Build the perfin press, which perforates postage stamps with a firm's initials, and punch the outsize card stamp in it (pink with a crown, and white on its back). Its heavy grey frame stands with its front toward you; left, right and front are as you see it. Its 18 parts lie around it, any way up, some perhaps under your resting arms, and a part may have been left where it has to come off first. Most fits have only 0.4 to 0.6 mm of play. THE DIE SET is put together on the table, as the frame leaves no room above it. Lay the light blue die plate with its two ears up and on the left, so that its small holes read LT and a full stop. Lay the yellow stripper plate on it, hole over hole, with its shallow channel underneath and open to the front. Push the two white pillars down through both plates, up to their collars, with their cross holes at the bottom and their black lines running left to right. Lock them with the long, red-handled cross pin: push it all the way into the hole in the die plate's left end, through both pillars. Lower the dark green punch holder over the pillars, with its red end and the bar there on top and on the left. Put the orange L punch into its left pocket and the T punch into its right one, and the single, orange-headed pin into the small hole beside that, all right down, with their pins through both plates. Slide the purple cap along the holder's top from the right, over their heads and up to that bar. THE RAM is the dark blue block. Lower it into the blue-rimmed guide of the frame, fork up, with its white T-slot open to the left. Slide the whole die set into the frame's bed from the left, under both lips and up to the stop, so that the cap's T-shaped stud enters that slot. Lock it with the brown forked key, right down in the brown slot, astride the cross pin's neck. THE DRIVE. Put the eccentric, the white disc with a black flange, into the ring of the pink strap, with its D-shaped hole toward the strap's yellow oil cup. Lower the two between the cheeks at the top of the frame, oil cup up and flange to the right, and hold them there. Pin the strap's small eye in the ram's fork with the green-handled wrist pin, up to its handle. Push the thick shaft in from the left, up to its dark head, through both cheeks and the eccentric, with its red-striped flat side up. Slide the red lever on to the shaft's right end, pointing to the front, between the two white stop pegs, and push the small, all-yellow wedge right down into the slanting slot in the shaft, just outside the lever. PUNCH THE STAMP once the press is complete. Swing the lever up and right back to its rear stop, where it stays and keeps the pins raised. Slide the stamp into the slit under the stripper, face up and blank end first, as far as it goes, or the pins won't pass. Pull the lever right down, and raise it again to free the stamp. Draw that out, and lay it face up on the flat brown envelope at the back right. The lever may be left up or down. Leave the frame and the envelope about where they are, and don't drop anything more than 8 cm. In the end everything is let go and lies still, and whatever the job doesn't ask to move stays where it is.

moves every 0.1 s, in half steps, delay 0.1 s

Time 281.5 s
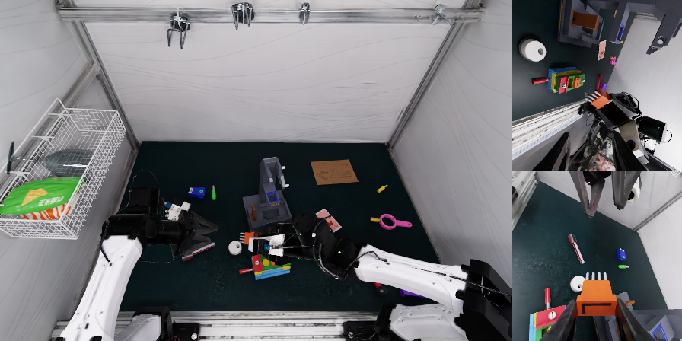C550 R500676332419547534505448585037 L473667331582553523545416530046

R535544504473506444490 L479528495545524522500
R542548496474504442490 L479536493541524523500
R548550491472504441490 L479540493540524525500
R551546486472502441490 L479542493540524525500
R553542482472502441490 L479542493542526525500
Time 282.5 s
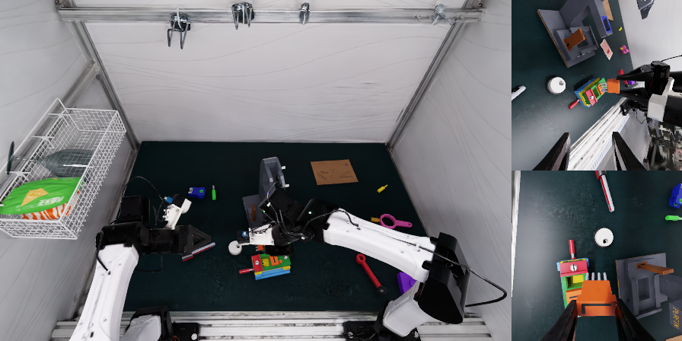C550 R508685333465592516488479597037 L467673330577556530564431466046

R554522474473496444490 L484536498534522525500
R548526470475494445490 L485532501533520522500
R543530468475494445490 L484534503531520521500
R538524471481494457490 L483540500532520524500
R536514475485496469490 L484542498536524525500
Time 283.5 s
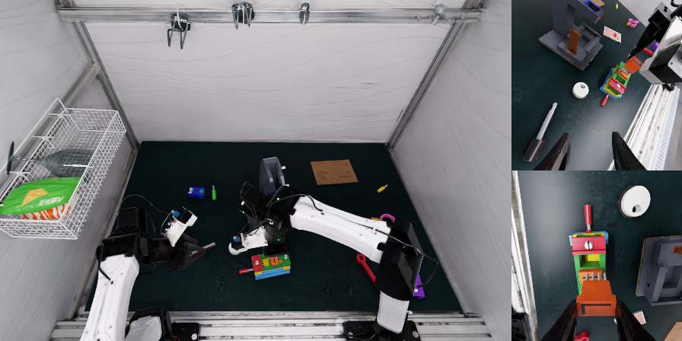C550 R512690331496600503483496598037 L462683328571561535561472425046

R515502488494498492490 L485546499529522525500
R510506491496498494490 L485540499524518521500
R506504496 L487536500519514517500
R501504498 L490536499516512516500
L493538495512512515500
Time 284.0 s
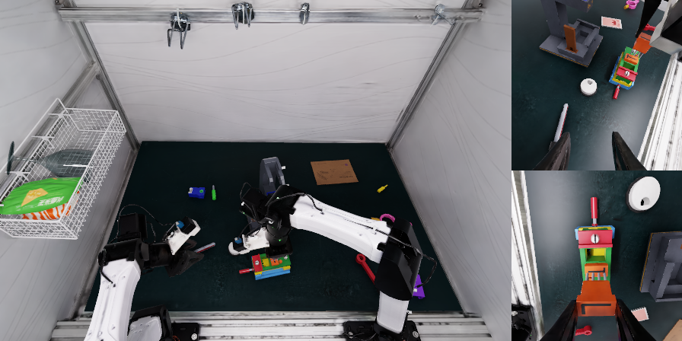C550 R514690330499600501483499599037 L461687328569562537553492416046

L491536495512510513500
L493534495509510512500
L493528495506506508500
L494524498502502507500
L495522496
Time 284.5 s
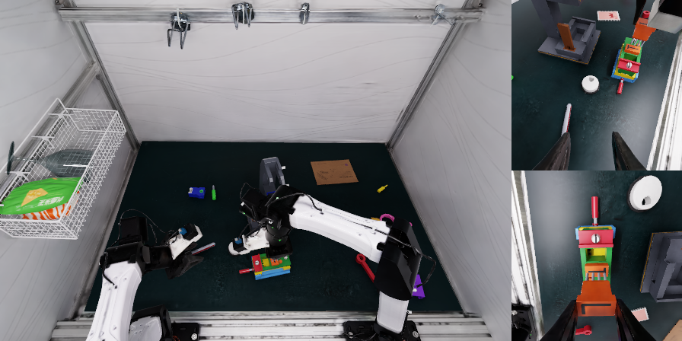C550 R514690330500600501482499598037 L460690328568563538548501412046

L495522496
L495520496
L496520494
L498518495
L496512499
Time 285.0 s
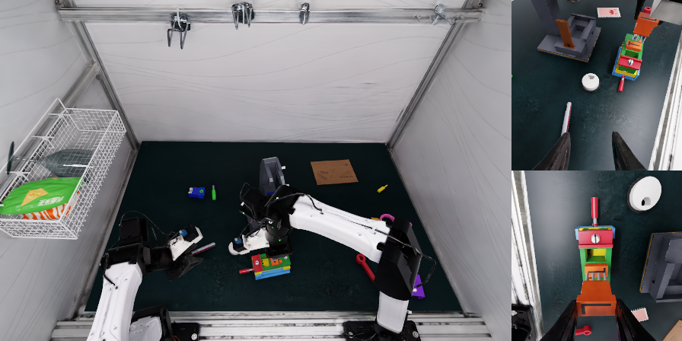C550 R514690330499600501482499598037 L460692327567564538548501412046

L497504501
hold
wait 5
R489502496499498502490
R479504495
R474506495
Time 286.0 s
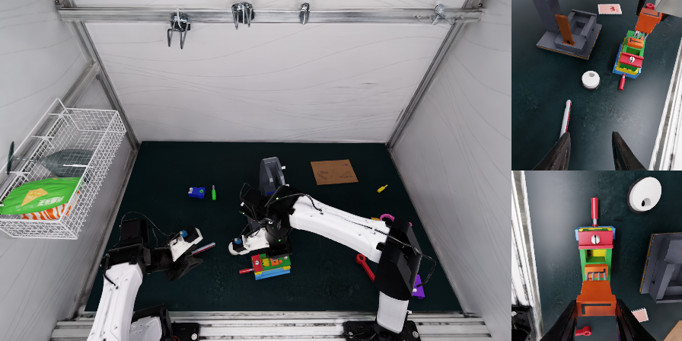C550 R514690329499600501482499598037 L460692327567564538549501413046

R473508499499498504490
R475504504
R477502507502500507490
R477502505502500507490
R480504504
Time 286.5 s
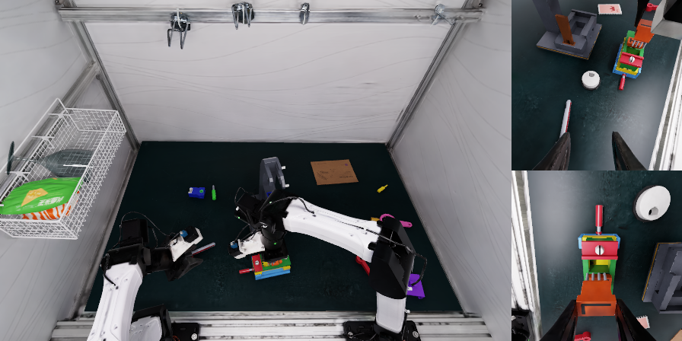C550 R511693328499600499480501598037 L460692327567564538549501413046

R484506503
R490508503
R493506502
R496506501
R496502501
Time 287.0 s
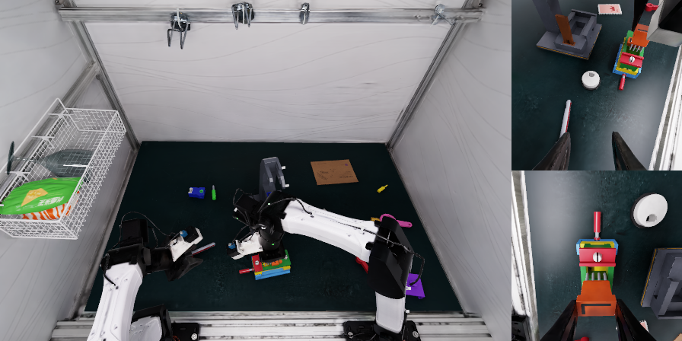C550 R509695329498600500479500598037 L460692327567564538549501413046

hold
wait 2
R497504501501502498490
R497506501
R497504501
hold
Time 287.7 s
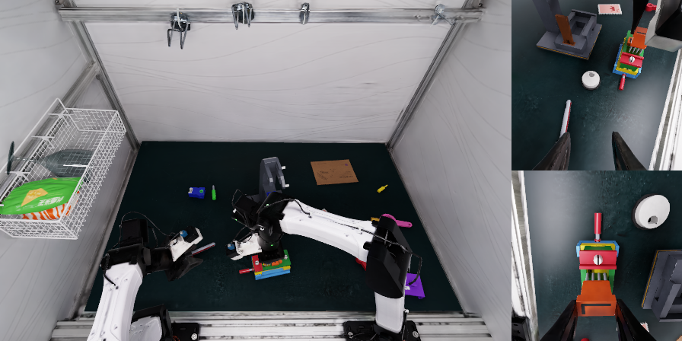C550 R509696328498600499479500598037 L460692328567564538549501413046

R499498504
R501498504
R501498504
R501498503
R501498503
R501498503
R501498503
R501498503
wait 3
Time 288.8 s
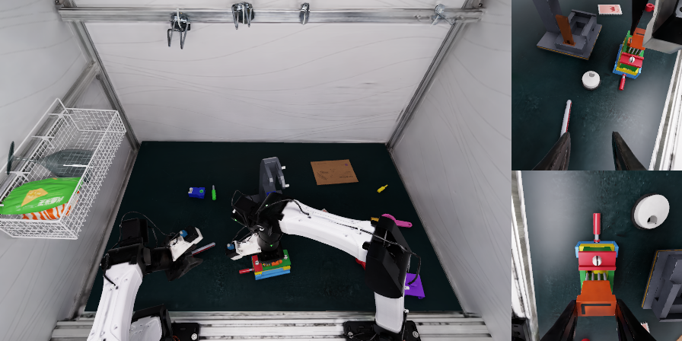C550 R509696329498600500480500598037 L460692328567564538549501413046

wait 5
R500500500501500498508
R500502500
R500504500
R500506500
R498506499
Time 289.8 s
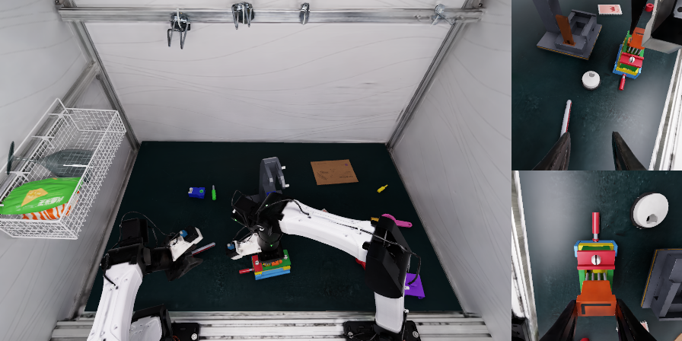C550 R509696329499600501480499598038 L460692328567564538549501413046

R500508500
R498510499
R500514500
R501514498
R503516499
R503516497
R503514497
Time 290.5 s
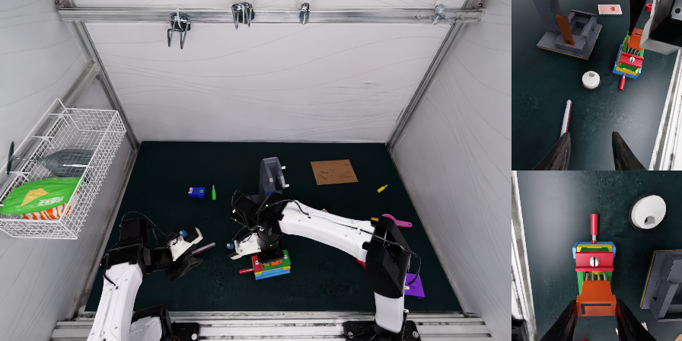C550 R508696329498600501480498598038 L460692328567564538549501413046

R503512497
R503512497
R503512497
R503512497
R503508497
R501504498
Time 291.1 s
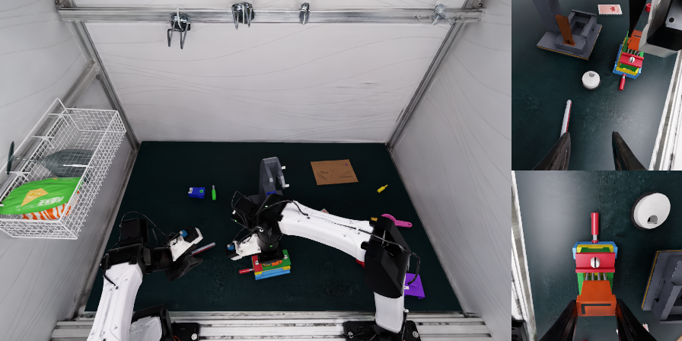C550 R508698329499600501480499598038 L460692328567564538549501413046

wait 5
R500506500
R502512501
R502518501
R500520500
R499514502
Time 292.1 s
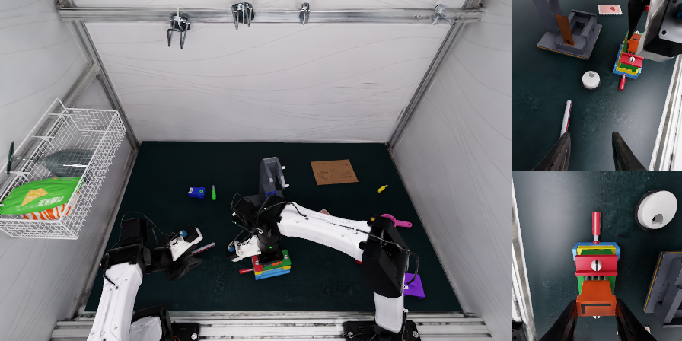C550 R509700329499600500480500598038 L460692328567564538549501413046

R499514502
R499516502
R499514502
R501510503
R502504501
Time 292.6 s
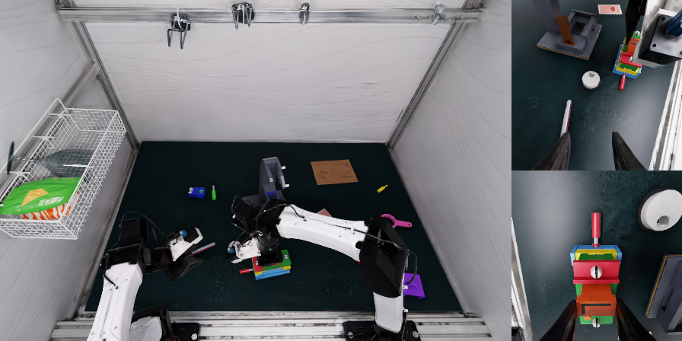C550 R508702329499600500480499598038 L460692328567564538549501413046

hold
hold
R502506501
R502512501
R502516501
R501518503
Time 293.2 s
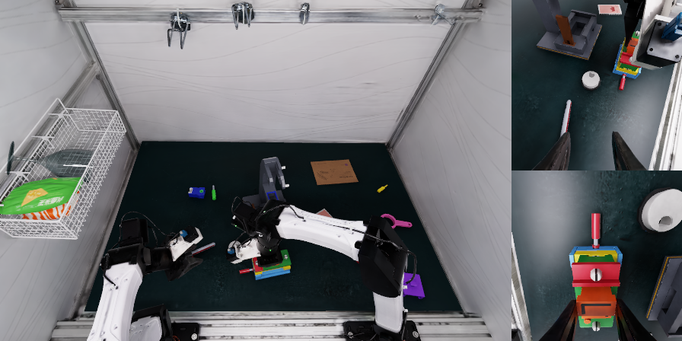C550 R508704329499600500480499598038 L460692328567564538549501413046

R501518503
R501518503
R501512503
R501508503
R501504503
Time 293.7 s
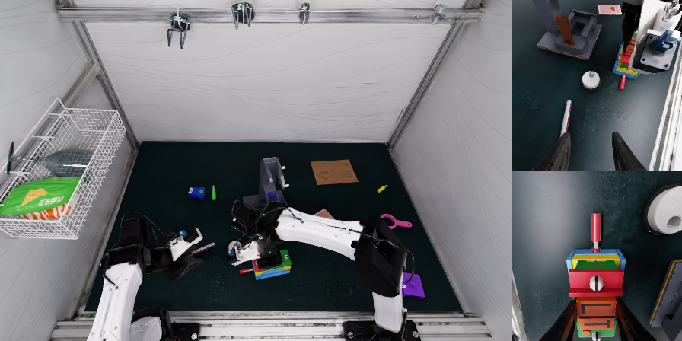C550 R508706329499600500480499598038 L460692328567564538549501413046

R501504503
R501504503
R501504503
R501504503
R502504501
hold
R502504501
R502504501
R503504499
R503504499
R503504499498500499514
R503504499498500499512
R501498498500500500507
hold
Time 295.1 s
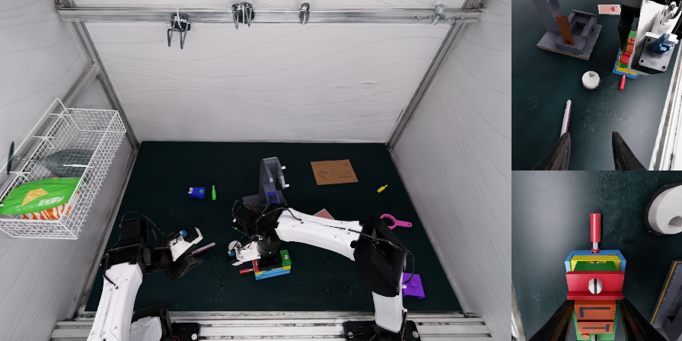C550 R508707329499600501480499598050 L460692328567564538549501413046

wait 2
R505464498498500499500
R510430495497500497500
R542410500497506501500
R569398509500514506500
R594414516499520508506
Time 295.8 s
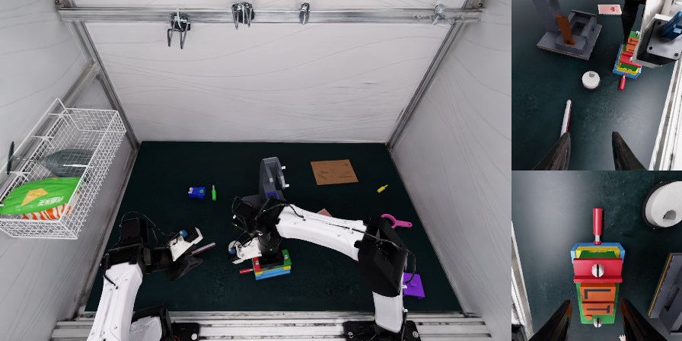C550 R511702329501600499482501598050 L460692328567564538549501413046

R596428523499522508506
R586448521499522508500
R553468512497514508500
R554470510499516508500
R558468516500518511500
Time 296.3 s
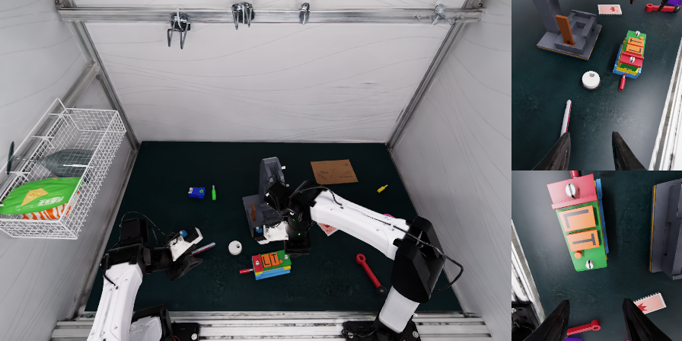C550 R530693335500600498499502600055 L460692328567564538549501413046

R572464519502524511500
R555464519504518512500
R553468512505518510508
R558474510502520511508
R574476513502526511500
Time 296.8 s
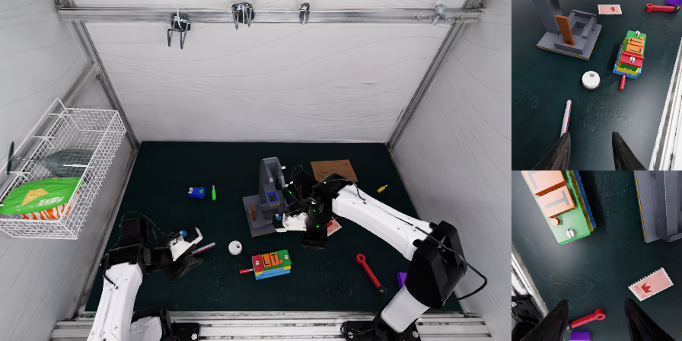C550 R543691339497600498515502599062 L460692328567564538549501413046

R583474518504530512500
R580474513507530511500
R571476508507526511500
R570480505509528512507
R573482502509530512507
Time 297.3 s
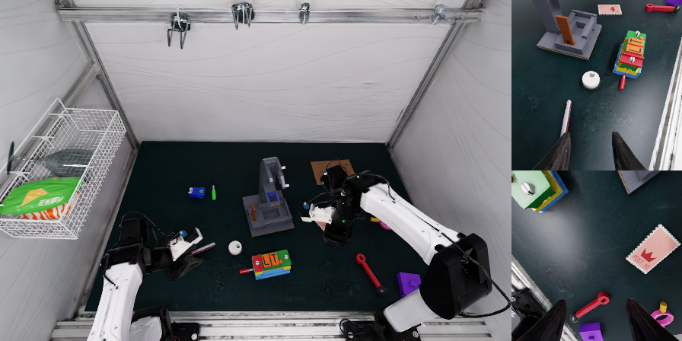C550 R562690342494600499539503592065 L460692328567564538549501413046

R565484502509526510500
R565484502511528510500
R566486500513530511500
R558486499513526511500
R559486495514528509507
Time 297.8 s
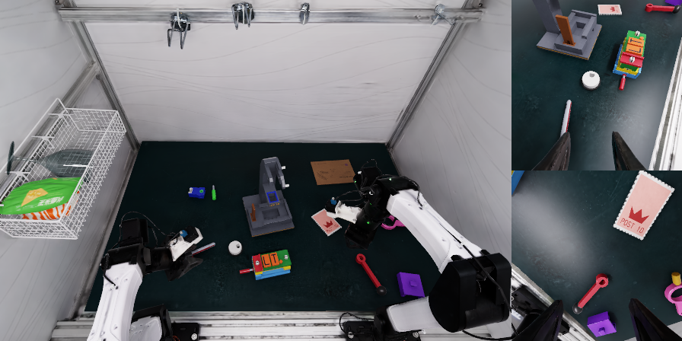C550 R579691340492600502560503580068 L460692328567564538549501413046

R561488494514530507507
R551490493514526507500
R556490490515528505500
R558494486517530506500
R546492489515526505500
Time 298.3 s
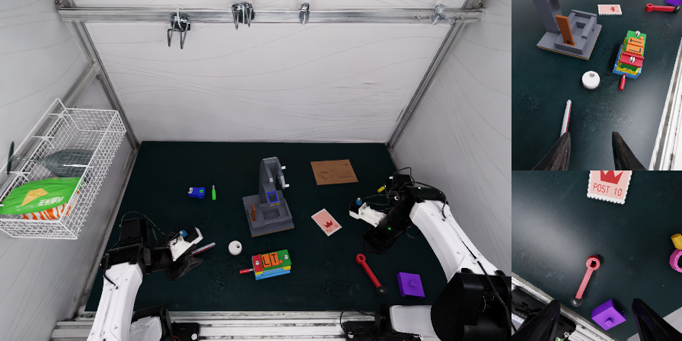C550 R592692336491599506576503564075 L460692328567564538549501413046

R550494486515528505508
R553496482518532504508
R543496487516526503500
R545496482516528502500
R548498479519530500500
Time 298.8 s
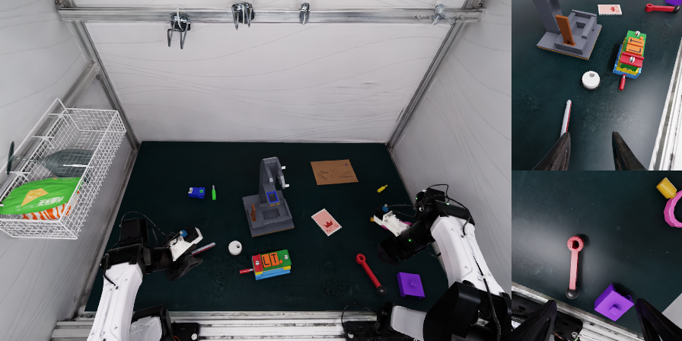C550 R602694330491599510589503546082 L460692328567564538549501413046

R559506464517540500506
R561506460518544498506
R554508462518542498500
R550510460518542496500
R543512462518540496500
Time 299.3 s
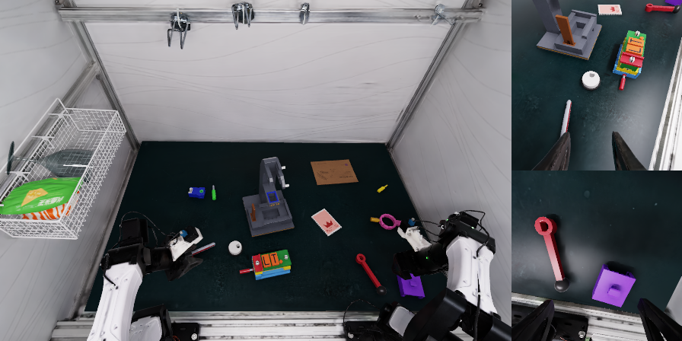C550 R614699319495599515599503516087 L460692328567564538549501413046

R536510470517534493500
R530508481517526493500
R523510493515518493500
R520512503515512493500
R516510508513506492500
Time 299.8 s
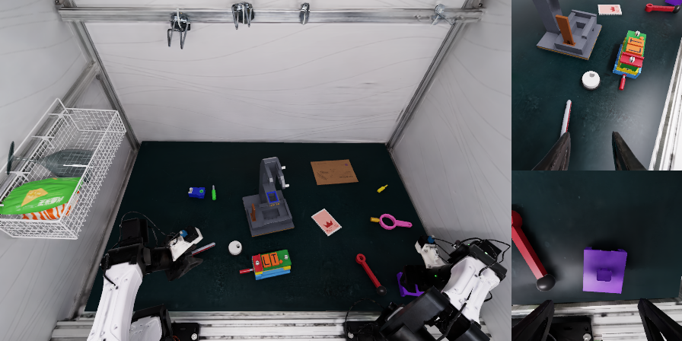C550 R619705310499598519600503492087 L460692328567564538549501413046

R515506512513504492500
R517502512512504491500
R517502512512504491500
R515502512512506491500
R516504510511506493500
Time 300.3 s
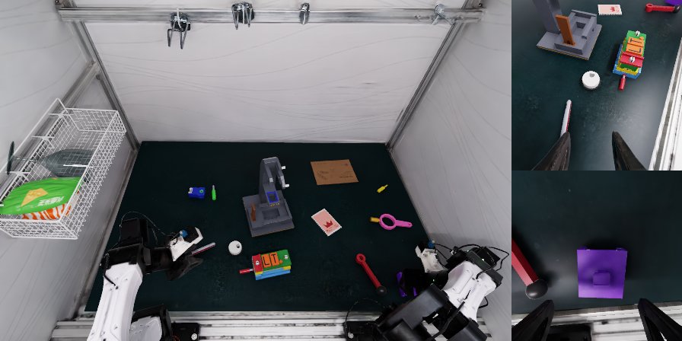C550 R619709309500598521599503488087 L460692328567564538549501413046

R515498512511504493500
R514492513511504493500
R512488515511502493500
R510490514510500495500
R509490512510500495500
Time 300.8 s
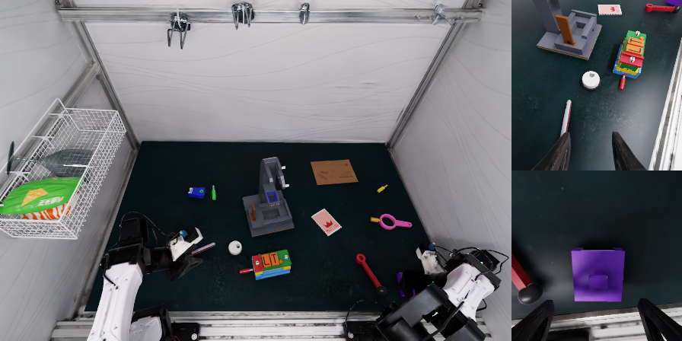C550 R620710309501598521599502487087 L460692328567564538549501413046

R509488512508500494500
R507490511508500494500
R506492508506500496500
R502494505
hold
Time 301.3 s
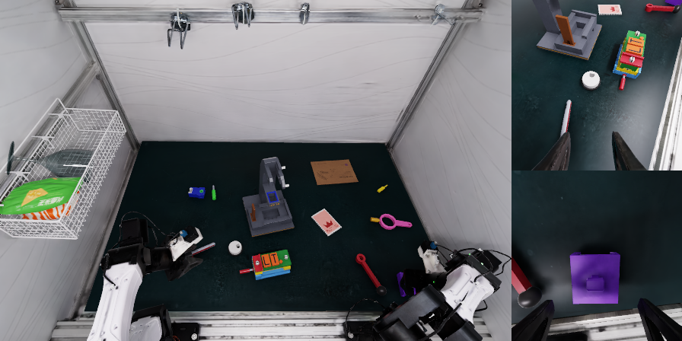C550 R621709311503597525599500486087 L460692328567564538549501413046

hold
hold
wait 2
R503514510
R505526515499498497500
R504530514
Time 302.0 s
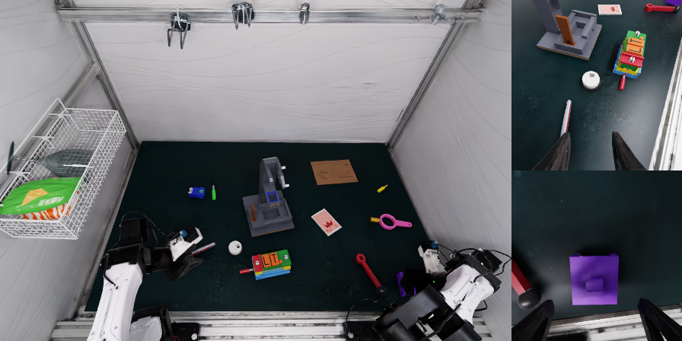C550 R621709312504596526599500487087 L460692328567564538549501413046

R503532510
R506528508
R506528506
R505524504
R506522502
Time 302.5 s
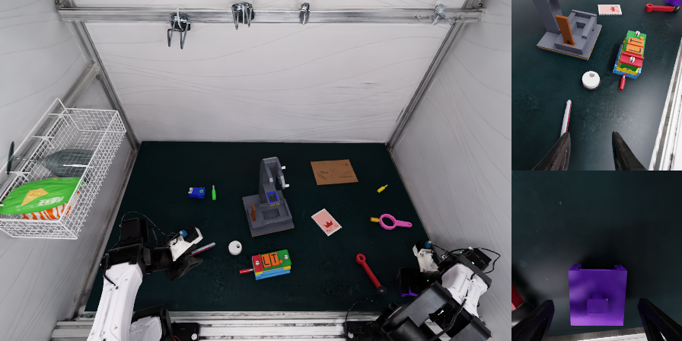C550 R621714314503596527599500488087 L460692328567564538549501413046

R504522499
R503524499
R501524498496502501500
R503520499
R503514497
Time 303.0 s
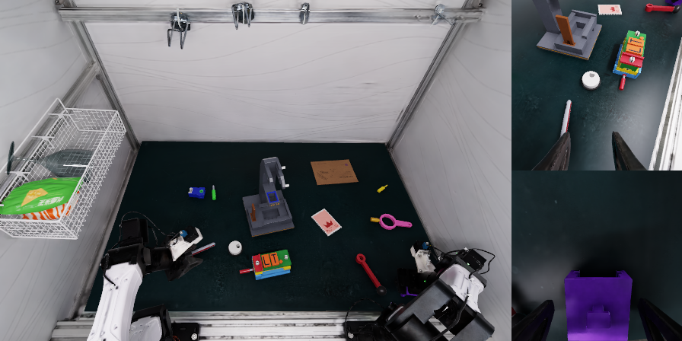C550 R621717314503596527599501487087 L460692328567564538549501413046

R503510497
R501508496
R500508494
R498508493
R498508493
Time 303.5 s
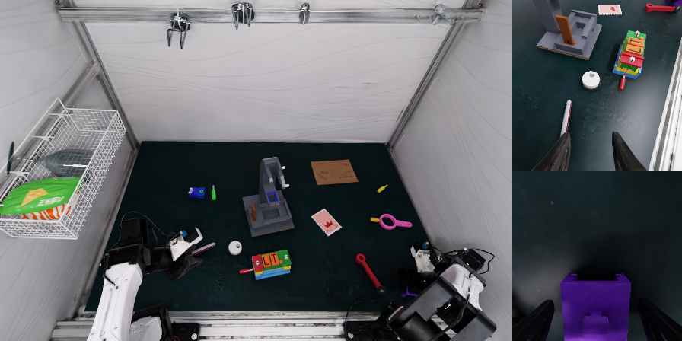C550 R621718315503596527599500487087 L460692328567564538549501413046

R499504496
hold
hold
hold
hold
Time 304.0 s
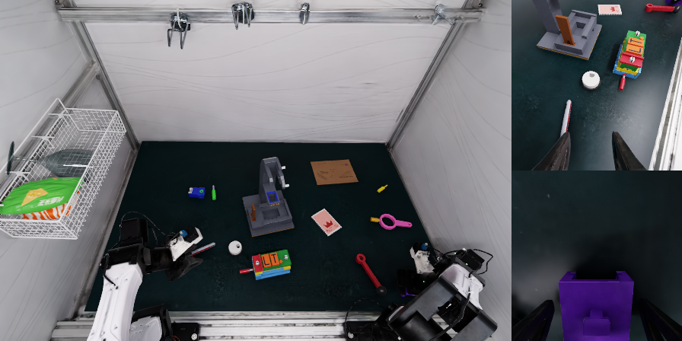C550 R621719314503597525599500487087 L460692328567564538549501413046

R500500500500500500460
R500500500500500500460
R500500500500500500476
R499500502500500500487
R499500502500500500487
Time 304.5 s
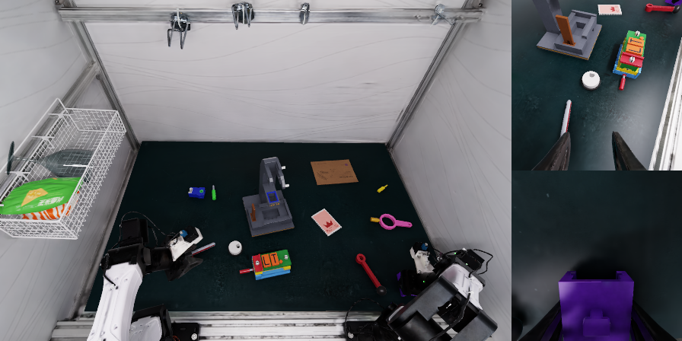C550 R621719314503597525599500487060 L460692328567564538549501413046

R500500500500500500487
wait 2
R500478500
R500456500
R502456501
R506464502
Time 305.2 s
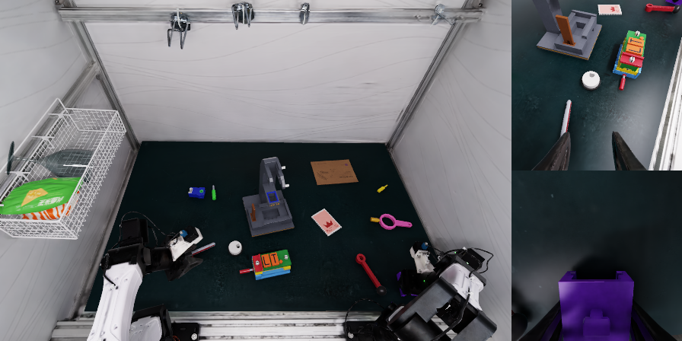C550 R621717314503597525599500487060 L460692328567564538549501413046

R500482500
R499490497
R502488501
R504488501
R505488504
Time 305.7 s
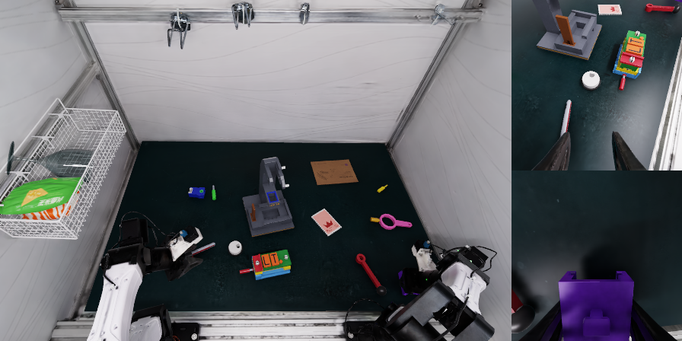C550 R621714314503597524599501487060 L460692328567564538549501413046

R505490504
R503494503
hold
hold
hold
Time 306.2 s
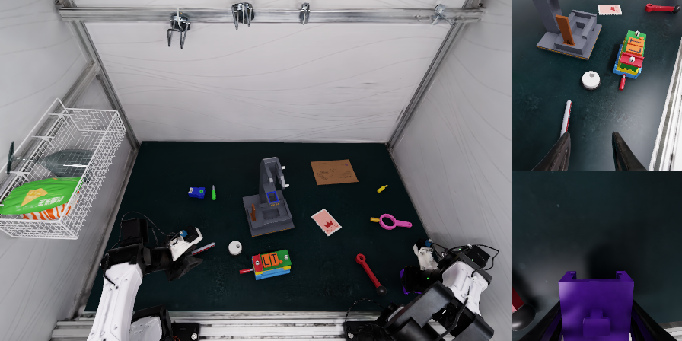C550 R621713314503597525599500487060 L460692328567564538549501413046

hold
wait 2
R488486517500482500490
R478470533500466500490
R466464548500454500490
R459472549497450501490
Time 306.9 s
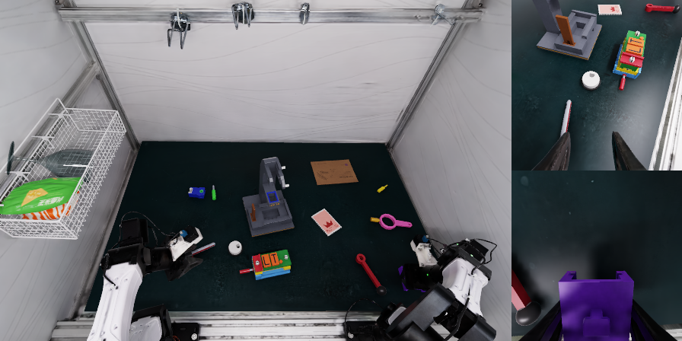C550 R620708319502596526600498499060 L460692328567564538549501413046

R451486544496450505490
R448490541494450504490
R446490540496450505490
R442488543497448503490
R439490540499450504490
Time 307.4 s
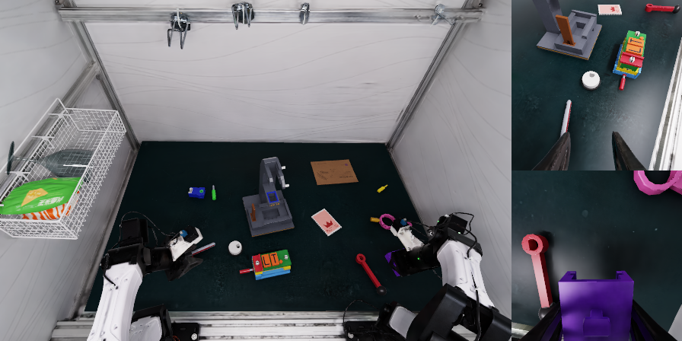C550 R611704329494597524594498533060 L460692328567564538549501413046

R436492539499450504490
R431494535498450506490
R429496534496448505490
R424496531496448505490
R422496528498450506490
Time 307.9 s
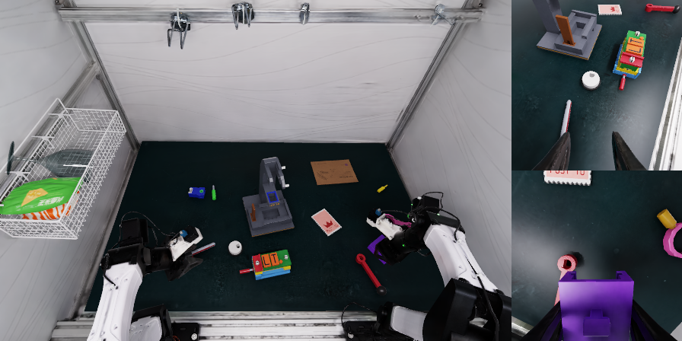C550 R598702338487597521578497563060 L460692328567564538549501413046

R418498522498450506490
R418498518498450506490
R414500515497450503490
R411502511497450503490
R409504506497450503490
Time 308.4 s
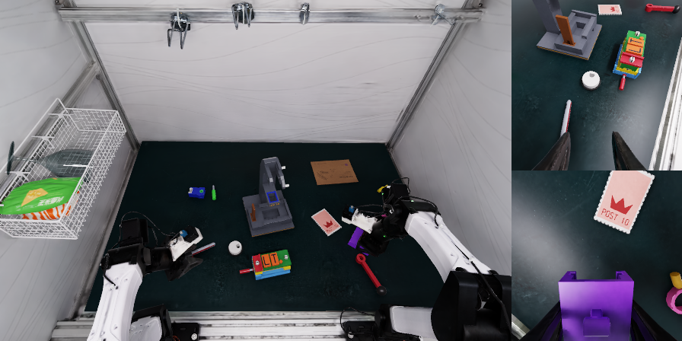C550 R581700343480597516552497585060 L460692328567564538549501413046

R411504501496450505490
R410504496496450505490
R407506493496450505490
R434508490495464502490
R435510486495466502490
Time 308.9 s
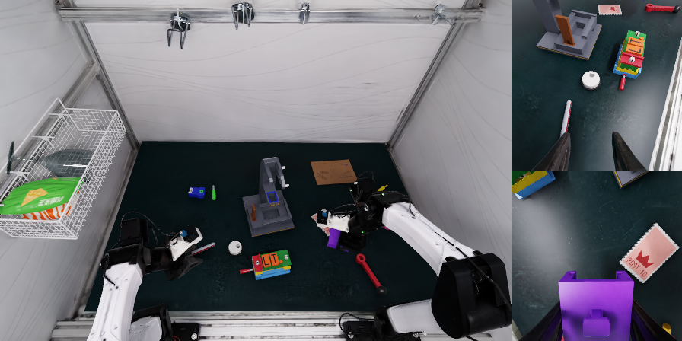C550 R564700343476597508522497597060 L460692328567564538549501413046

R429510484495464502490
R441508486497468503490
R437512480497466503490
R440512479497468503490
R437514480497468503490
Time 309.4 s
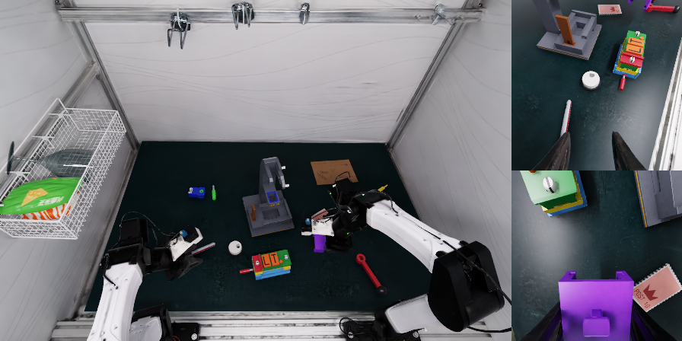C550 R554701341475597504505498600060 L460692328567564538549501413046

R443516480495472502490
R455516484497478503490
R462516487497482503490
R467514486497484503490
R470514489497486503490
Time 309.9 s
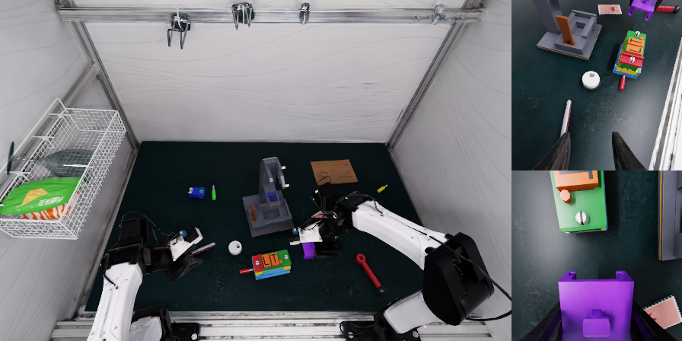C550 R545703337475597499489498599060 L460692328567564538549501413046

R472512490497488503490
R474512491497488503490
R476512490497490503490
R476512490497490503490
R480512491497492503490
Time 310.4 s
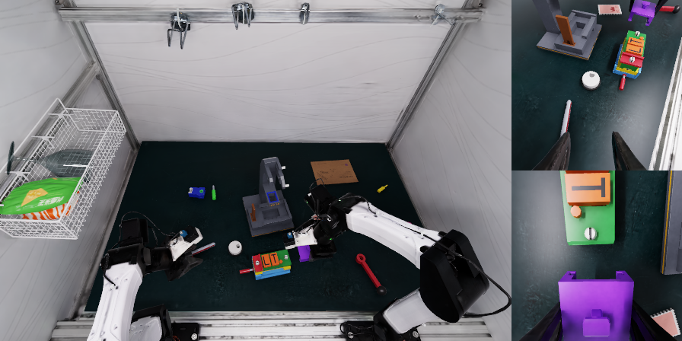C550 R541704336475597498483498598060 L460692328567564538549501413046

R486512493497494503490
R489510494495496502490
R491510495495496502490
R492510493495496502490
R491510495495496502490
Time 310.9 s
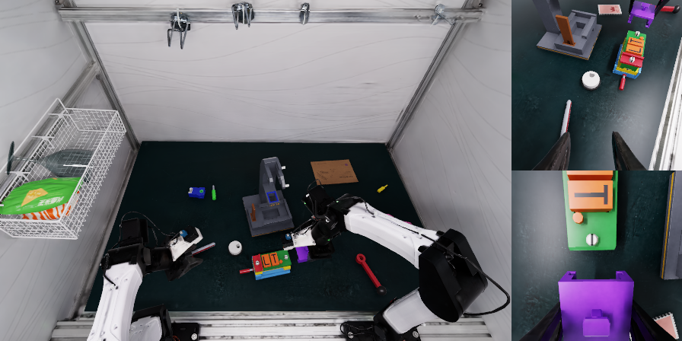C550 R540704336475597497481498598060 L460692328567564538549501413046

R493508495
R495504496
hold
hold
hold
